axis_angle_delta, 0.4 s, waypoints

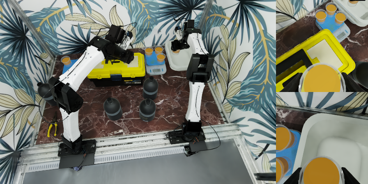R 585 -367 125, 52 12 -84, 19 -98 -2, 62. L 415 -16 254, 48 -39 -79, -62 -79 1, 63. Camera -181 -28 852, 51 -4 -86, -10 -99 -2

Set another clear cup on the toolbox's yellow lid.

right position: 1.1 -1.7 1.2; rotation: -0.16 -0.84 -0.51 5.6; gripper: 5.6
left position: 0.3 -1.6 0.0; rotation: -0.48 -0.77 -0.43 2.0; gripper: 5.5
